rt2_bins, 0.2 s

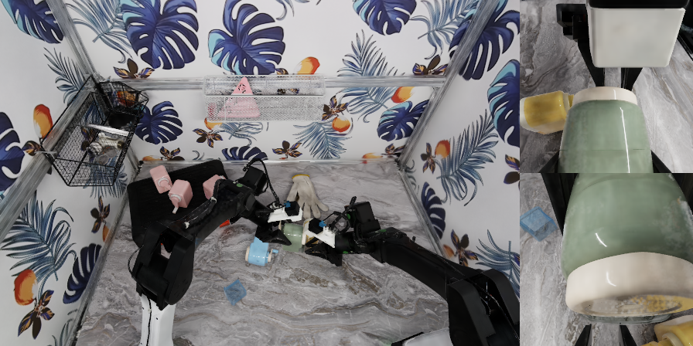R 289 -101 115, 19 77 -61, 97 -25 -1, 21. L 317 -35 157, -21 -76 -61, -97 25 2, 56. Camera -96 56 872, 67 -1 -74, -2 -100 0

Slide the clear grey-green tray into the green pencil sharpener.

0 129 133 127 129 128 128 199 128 128 128 128 128 128 213
